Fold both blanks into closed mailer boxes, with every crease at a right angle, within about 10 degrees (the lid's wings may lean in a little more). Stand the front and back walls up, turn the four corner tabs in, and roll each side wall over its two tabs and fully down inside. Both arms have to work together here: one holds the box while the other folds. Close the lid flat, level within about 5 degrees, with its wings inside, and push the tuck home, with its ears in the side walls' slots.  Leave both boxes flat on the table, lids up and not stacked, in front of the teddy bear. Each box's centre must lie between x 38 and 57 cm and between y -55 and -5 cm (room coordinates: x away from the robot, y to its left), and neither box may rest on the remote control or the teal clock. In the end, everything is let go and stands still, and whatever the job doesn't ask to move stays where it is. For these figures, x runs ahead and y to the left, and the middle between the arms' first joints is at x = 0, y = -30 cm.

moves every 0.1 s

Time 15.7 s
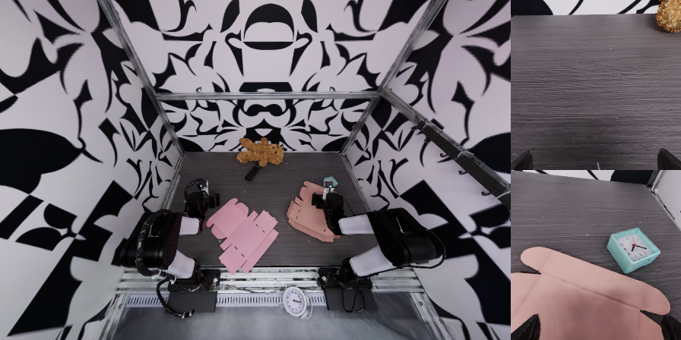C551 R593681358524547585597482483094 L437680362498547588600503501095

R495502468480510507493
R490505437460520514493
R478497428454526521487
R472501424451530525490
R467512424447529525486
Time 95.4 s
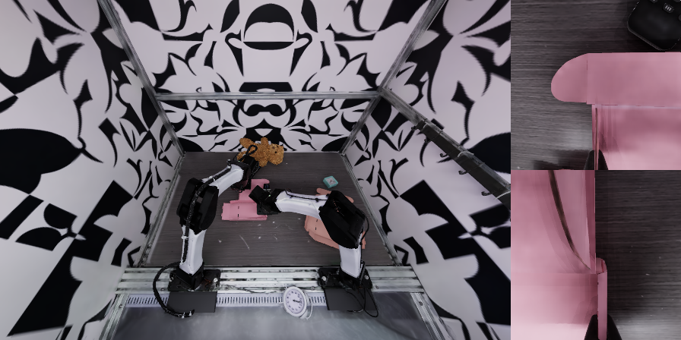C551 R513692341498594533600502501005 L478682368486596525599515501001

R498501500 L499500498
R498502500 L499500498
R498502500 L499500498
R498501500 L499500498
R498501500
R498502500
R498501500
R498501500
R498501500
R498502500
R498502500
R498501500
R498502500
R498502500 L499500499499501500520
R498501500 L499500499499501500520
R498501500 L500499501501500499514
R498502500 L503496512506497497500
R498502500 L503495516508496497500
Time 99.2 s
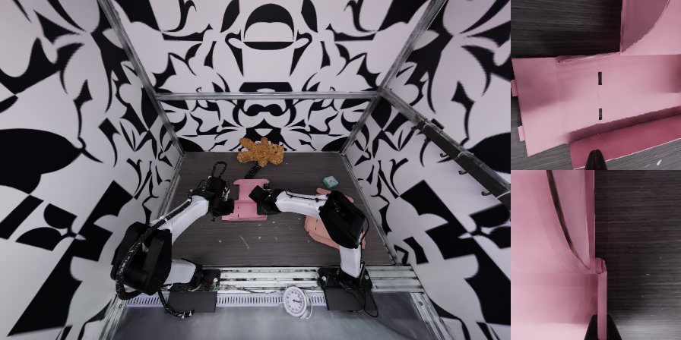C551 R513692341497594533600502502005 L470679334531593521595468500000

R498502500 L502498505
R498501500 L501499503
R498501500 L501499502
R498501500
R498502500
R498502500 L496520515499499512500
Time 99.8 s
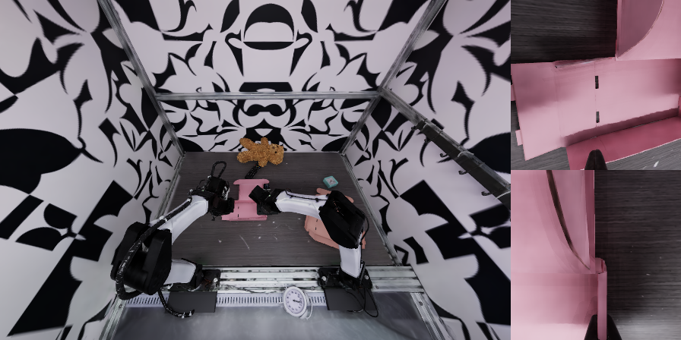C551 R513692341497594533600502502005 L470679335532592522594467500000

R498501500 L493540529499498523500
R498501500 L496543526499499520500
R498501500 L500535515501500512500
R498502500 L498520504502500506500
R498501500 L496519499501500504500
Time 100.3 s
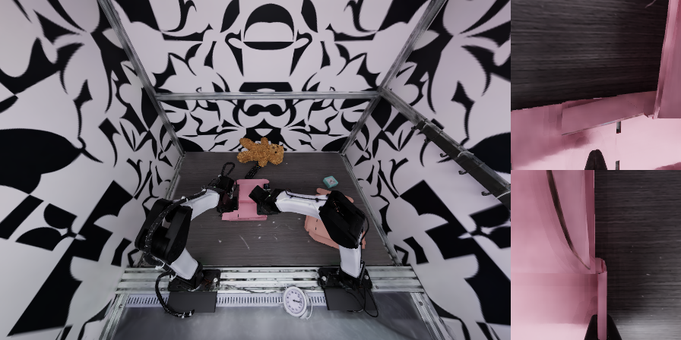C551 R513692341497594533600502502005 L471691343520596521598480501000

R498501500 L495520493498500504500
R498501500 L495519489496500505500
R498501500 L493487480496499503500
R498501500 L492459471496497502500
R498501500 L500457466505493501500
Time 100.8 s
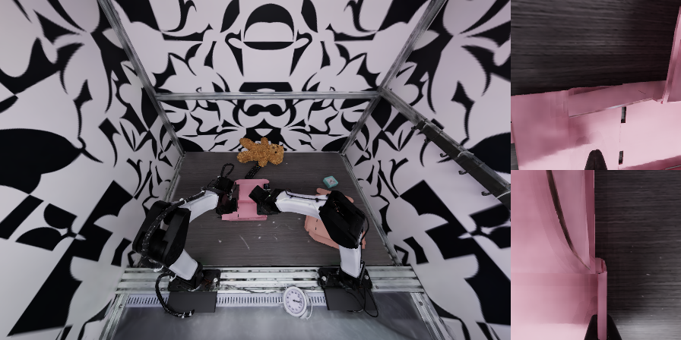C551 R513692341497594533600502502005 L470687339520596520598479503000

R498502500 L509466467516490501500
R498502500 L518488457518493501500
R498501500 L517504451516494502500
R498501500 L510515469511497502500
R498501500 L504521489508499502500
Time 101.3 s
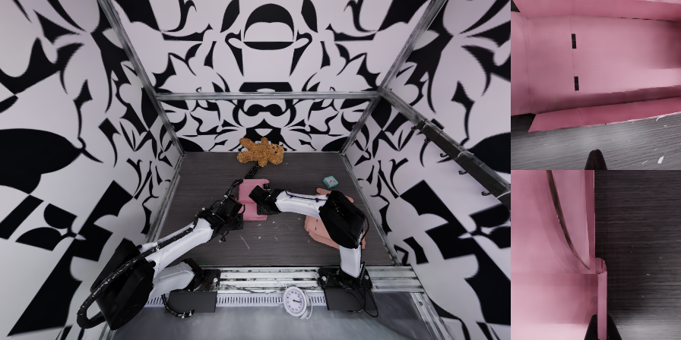C551 R513692341497594533600502502005 L479683321523591536597477497000

R498501500 L496520509504498503500
R498501500 L493517515502499504500
R498501500 L493509518501498504500
R498501500 L493504518501498503500
R498502500 L498500514502500502500
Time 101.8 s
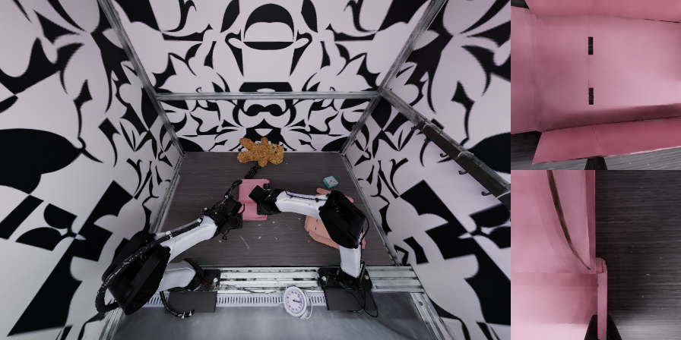C551 R513692341498594533600502502005 L477689324519592535598479502000

R498501500 L500497511503501502500
R498501499 L501499495501503501500
R498501499 L502502478498506501500
R498501499 L496502476487509497500
R498501500 L488504475476512493500
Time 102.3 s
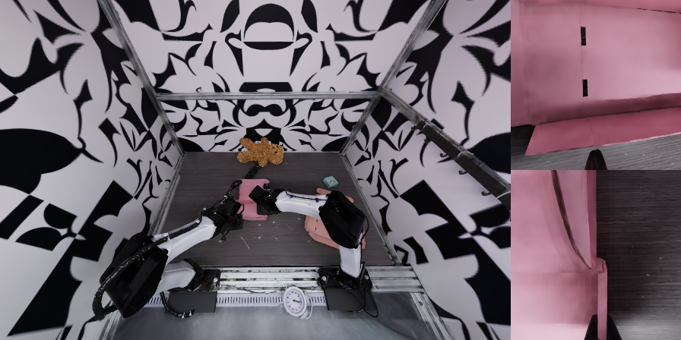C551 R513692341498594533600502502005 L477688322523593530597476499000

R498501500 L480509494481508496500
R498501500 L479510510491505500500
R498501499 L488509515497505501500
R498501499 L492506521498503502500
R498501499 L500501526
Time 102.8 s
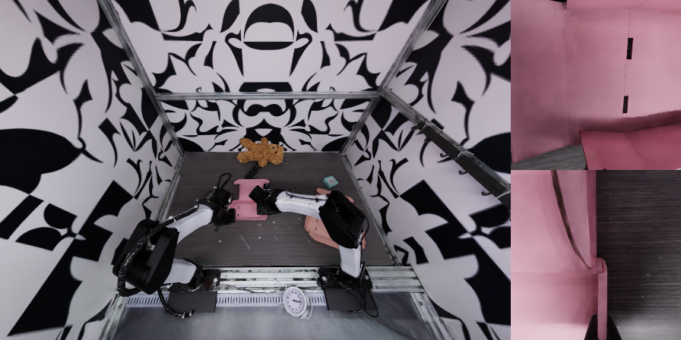C551 R513692341498594533600502502005 L470691328525595518597475502000

R498502499 L506500525500501501500
R498501500 L511501517
R498501500 L513502511
R498501500 L513502506
R498501499 L513502503
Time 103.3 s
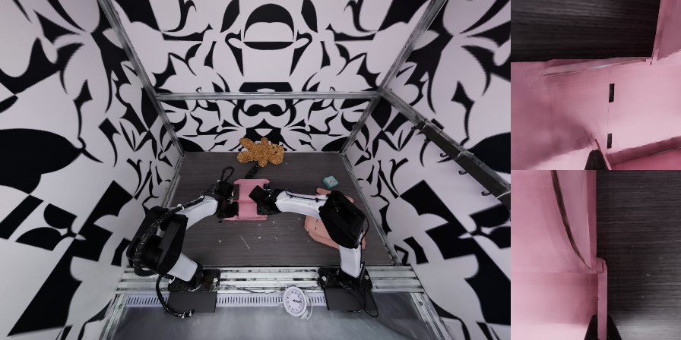C551 R513692341498594533600502502005 L473691335525595519597474502000

R498501499 L507503496497502502500
R498501499 L502505491495502503500
R498501500 L497484494498501503500
R498501500 L495464497500501502500
R498501500 L496465498
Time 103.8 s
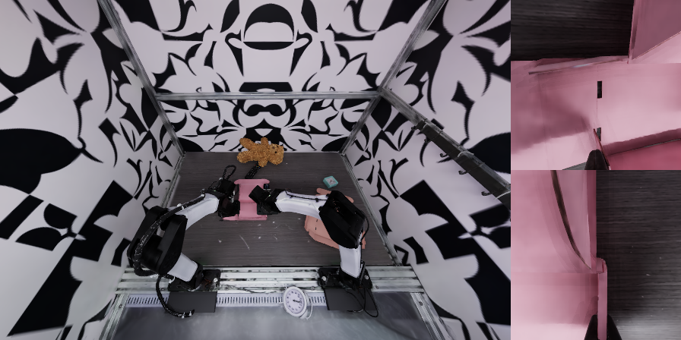C551 R513692341498594533600502502005 L474688335525595517597475502000

R498501499 L497474497
R498501499 L496493492498501503500
R498501499 L495503489496501503500
R498501500 L496503492497501503500
R498501500 L497502493498501503500
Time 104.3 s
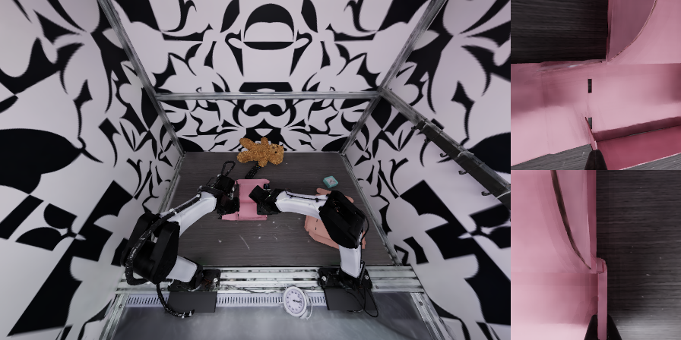C551 R513692341498594533600502502005 L474681336526595519596474501000

R498501499 L497502495498501502500
R498501499 L498501497
R498501499 L498500499
R498501500
R498501500
